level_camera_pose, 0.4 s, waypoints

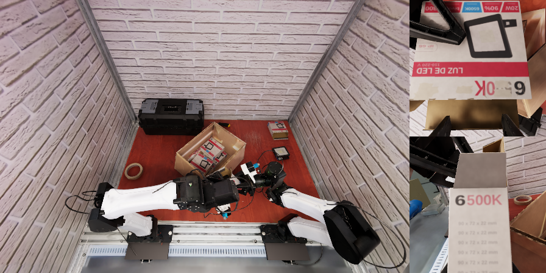R 120 672 282, -99 1 -13, -12 22 97, 37. L 49 609 277, 26 68 69, -81 54 -23, 51. Camera 893, 1 78 63, 100 -2 0
R530668320401501487488522597037 L512652319526568569419554477051

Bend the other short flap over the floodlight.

R530668320401501487488522597035 L522643322526568569419554477050
